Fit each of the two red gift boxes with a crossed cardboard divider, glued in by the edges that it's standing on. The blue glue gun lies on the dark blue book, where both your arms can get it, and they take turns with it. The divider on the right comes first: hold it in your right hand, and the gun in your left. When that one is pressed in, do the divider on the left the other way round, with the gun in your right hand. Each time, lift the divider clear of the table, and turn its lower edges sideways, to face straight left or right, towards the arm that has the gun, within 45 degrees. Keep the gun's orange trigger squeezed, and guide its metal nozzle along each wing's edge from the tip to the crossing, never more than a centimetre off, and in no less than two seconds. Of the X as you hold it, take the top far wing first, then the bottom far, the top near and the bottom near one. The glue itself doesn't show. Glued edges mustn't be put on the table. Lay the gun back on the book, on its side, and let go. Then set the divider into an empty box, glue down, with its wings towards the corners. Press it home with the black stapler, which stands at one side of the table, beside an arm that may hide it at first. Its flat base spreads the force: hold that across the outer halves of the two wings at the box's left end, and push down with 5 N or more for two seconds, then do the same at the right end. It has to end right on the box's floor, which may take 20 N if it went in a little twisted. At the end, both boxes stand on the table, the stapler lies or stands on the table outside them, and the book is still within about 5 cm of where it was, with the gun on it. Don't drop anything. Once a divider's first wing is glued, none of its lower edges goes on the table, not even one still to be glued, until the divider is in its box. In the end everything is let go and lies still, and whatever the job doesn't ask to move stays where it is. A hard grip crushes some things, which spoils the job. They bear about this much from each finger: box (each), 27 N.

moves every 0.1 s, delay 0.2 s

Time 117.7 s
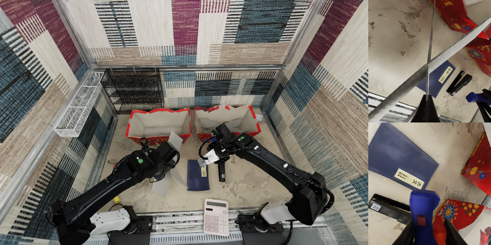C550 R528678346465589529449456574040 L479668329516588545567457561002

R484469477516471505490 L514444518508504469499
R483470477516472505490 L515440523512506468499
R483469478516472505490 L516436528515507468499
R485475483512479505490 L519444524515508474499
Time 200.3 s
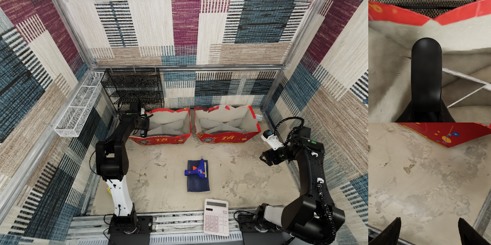C550 R600677346484590540590497543077 L435695406500584554600499501026

L500477514509500500500
L500478514509500500500
L505479514509500500500
L510481514508500500500
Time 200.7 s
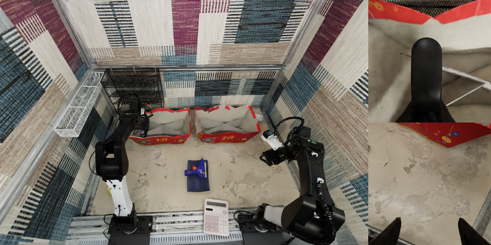C550 R600677346484590540590497543077 L435695406500584554600498502026

L524484512506501500500
L536487511504501500500
L547488509503502500500
L550492507501501500500
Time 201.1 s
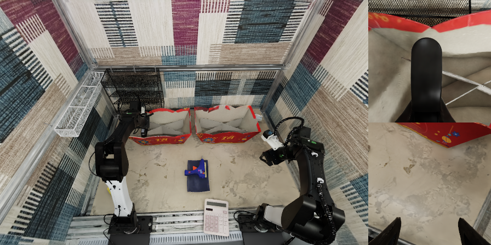C550 R600677346484590540590497543077 L437692407500582557600498503026

L543498505
L539504503496498500500
L538511503495498501500
L537517503493498501500
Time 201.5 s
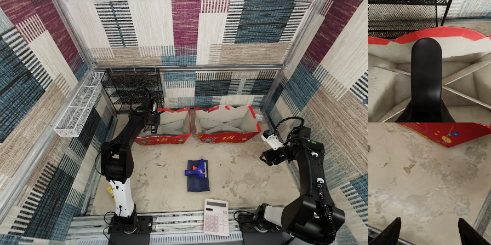C550 R600677346484590540590497543077 L454685408504579561600497498026

L538523502492498502500
L541524501492499502500
L539522501492499502500
L540520500493499503500
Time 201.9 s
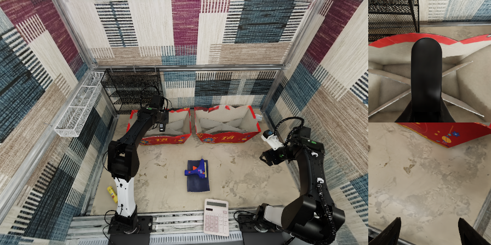C550 R600677346484590540590497543077 L466683409505580560600495498026

L540520501493498503500
L533521500493498503500
L525531499493498504500
L516540499493498504500
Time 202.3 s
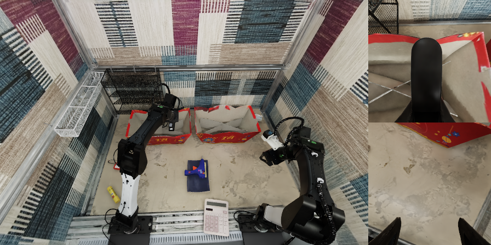C550 R600677346484590540590497543077 L481681410507581558600494497026

L507539500493498505500
L502540502494498505500
L500541502495498505500
L500537502496499504500
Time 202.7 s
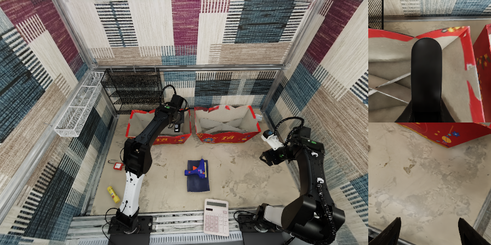C550 R600677346484590540590497543077 L487684409507582556600493497026

L500539502496499504500
L501536503497499504500
L502534504498499503500
L502533505498499503500
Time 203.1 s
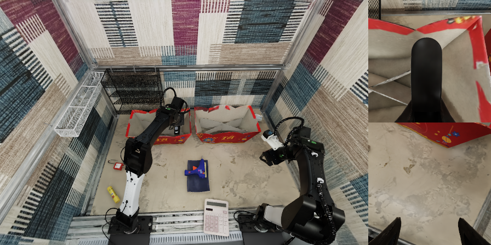C550 R600677346484590540590497543077 L486689408506584554600494498026

L501533504498500503500
L502533504498500503500
L502534503498500504500
L502530503498500504500
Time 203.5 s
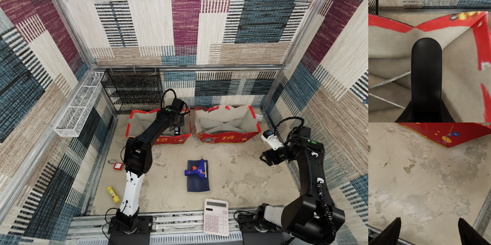C550 R600677346484590540590497543077 L487691409506584555600494499026

L501527503498500504500
L501525503498500504500
L500526502498500504500
L500526502497500504500
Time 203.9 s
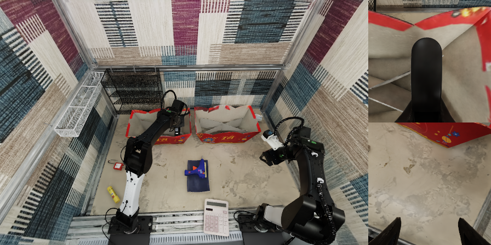C550 R600677346484590540590497543077 L487693409506583555600494499026

L500526502497500504500
L500524501497500503500
L500518500498500503500
L500518498497500502500
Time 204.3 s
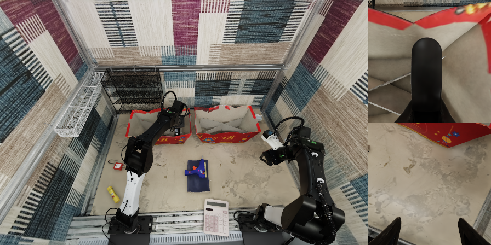C550 R600677346484590540590497543077 L487695410504583555600495499026

L499517497496500502500
L499517496496501501500
L500516495495501501500
L501516494495501501500
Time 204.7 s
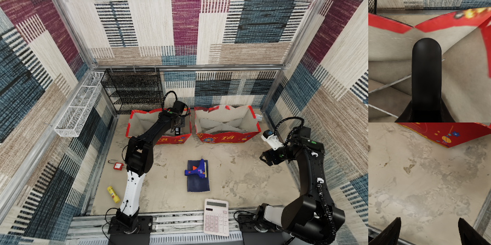C550 R600677346484590540590497543077 L487695411503582557600496500026

L501516493495501501500
L500515494495501501500
L500515493494501500500
L500515493494501500500
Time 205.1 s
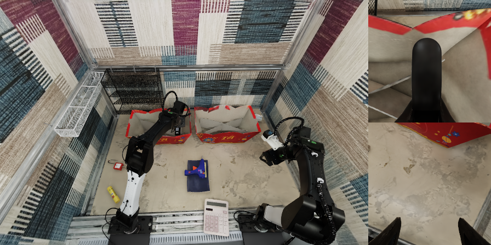C550 R600677346484590540590497543077 L487695411503581558600497500026

L500515493494501500500
L500515493494501500500
L500515493494501500500
L501515496494501500500
L501516499494501500500
L502516501494501500500
L501516500494501500500
L499516496493502501500
L499516493492502500500
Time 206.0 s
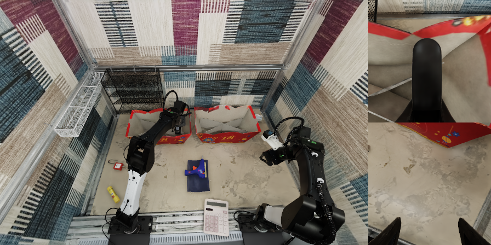C550 R600677346484590540590497543077 L487696413502580559600497501026

L499515491492502500500
L499515491492502500500
L498515491492502500500
L498515491492502500500
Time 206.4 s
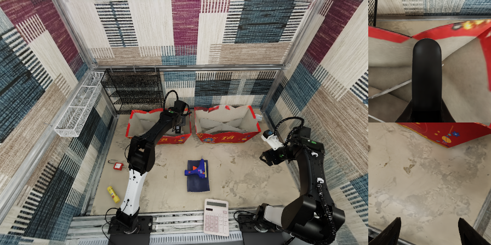C550 R600677346484590540590497543077 L488696414502580560600497501026

L499515491492502500500
L499515491492502500500
L498515491492502500500
L499515491492502500500
L499515490492502500500
L499515491492502500500
L498515491492502500500
L498515491492502500500
L499515491492502500500
L499515491492502500500
L498515491492502500500
L499515490492502500500
L499515490493502500500
L498515490492502500500
L498515491492502500500
L498515491492502500500
L499515490493502500500
L499515490493502500500
L498515491492502500500
L498515491492502500500
L499515491493502500500
L500504495495502499500
L501493500498502498500
L501483500500502497500
L501474500502502497500
L501474500502502497500
L501475500502502497500
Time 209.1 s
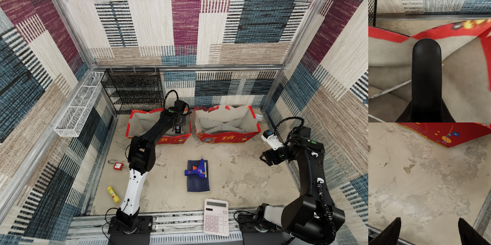C550 R600677346484590540590497543077 L488696414501581559600498501026

L501475500503502496500
L501475501503502496500
L501475501503502496500
L501475501503501496500
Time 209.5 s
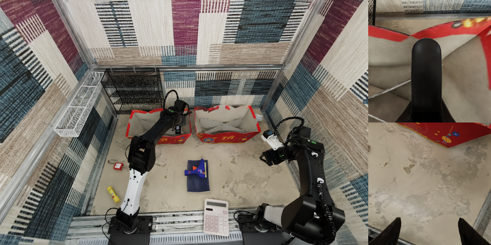C550 R600677346484590540590497543077 L488696414502581558600498500026

L501476501503501497500
L501477501504501497500
L501478502504500498500
L500478503505500499500
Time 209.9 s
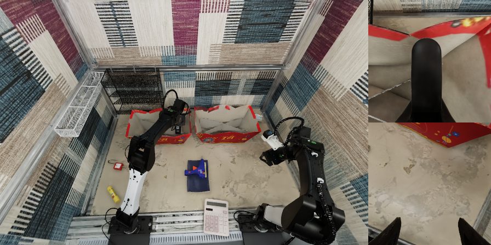C550 R600677346484590540590497543077 L488695414504582557600496499026

L500479503505500499500
L500481503505499499500
L499478503505499499500
L499475503504499499500
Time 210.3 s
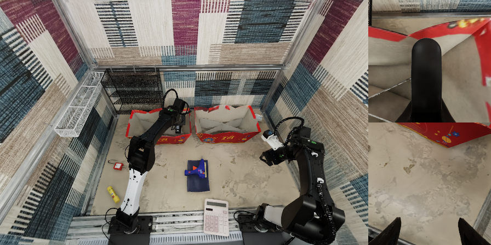C550 R600677346484590540590497543077 L488694413505582556600495498026

L499471502503499500500
L498470499
L497473484
L496479469498500502500
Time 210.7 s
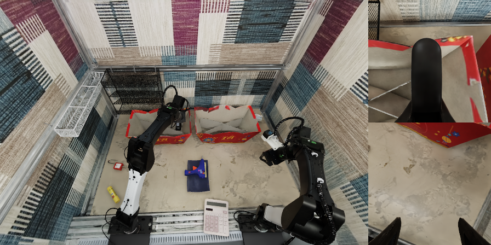C550 R600677346484590540590497543077 L489685415507579560600493498026

L496488456497500503500
L497492451499501502500
L501495452
L502501471
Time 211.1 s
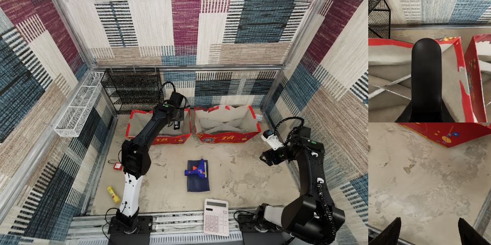C550 R600677346484590540590497543077 L487676406507579560600493497026

L503504477504499500500
L502509475504499500500
L500513464503499501500
L501507475503498500500
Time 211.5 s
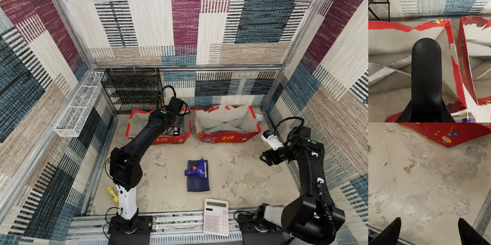C550 R600677346484590540590497543077 L487672392510579560600493493026

L502503476505499499500
L500505475505499499500
L496513465503499500500
L497512475
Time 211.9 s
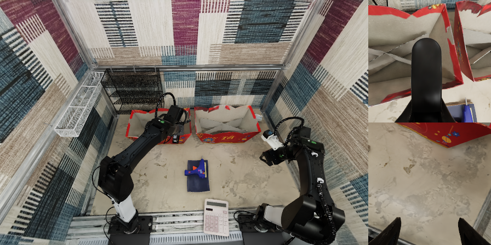C550 R600677346484590540590497543077 L487672381512578562599493490026

L498513476503499500500
L496517475503499500500
L492524466
L495520475501499502500
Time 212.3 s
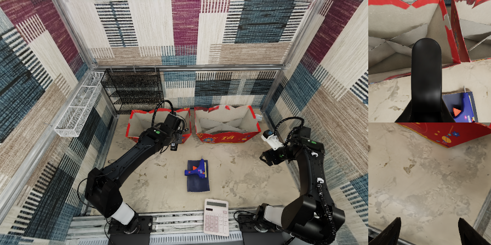C550 R600677346484590540590497543077 L486672370514576563599492487026

L495524482502498502500
L493532484501497502500
L490544478500497503500
L493536484499498503500
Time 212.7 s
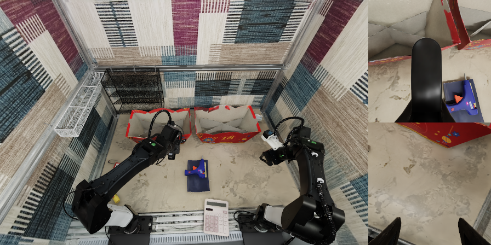C550 R600677346484590540590497543077 L483676359516576563599492485026

L493535490500497503500
L493537495500496503500
L490548491498496504500
L491542492498496504500
